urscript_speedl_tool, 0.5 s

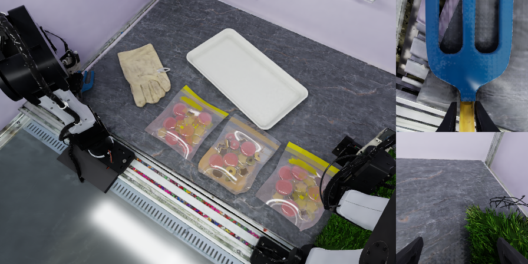R 472 641 250, 67 39 63, 71 -10 -70, 92. L -385 694 445, 1 100 -1, 100 -1 -3, 22. Camera 712, 1 90 43, 100 -1 0

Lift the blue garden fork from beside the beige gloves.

speedl(in_tool([0.000, 0.000, 0.000, 0.00, 0.00, 0.00]), a=5) # right
rq_move(0) # right
speedl(in_tool([-0.001, 0.000, 0.001, 0.00, 0.00, -0.01]), a=5) # left
rq_move(233) # left
